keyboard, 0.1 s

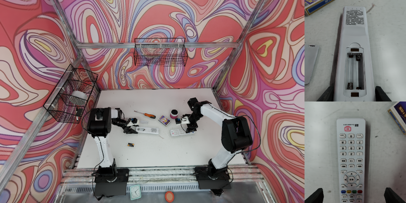R 232 811 431, -29 96 -5, -13 1 99, 75. L -126 875 445, 81 58 -8, -9 -2 -100, 50. Camera 891, -1 77 64, 100 1 0

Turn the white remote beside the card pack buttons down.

R> f2 L> x41
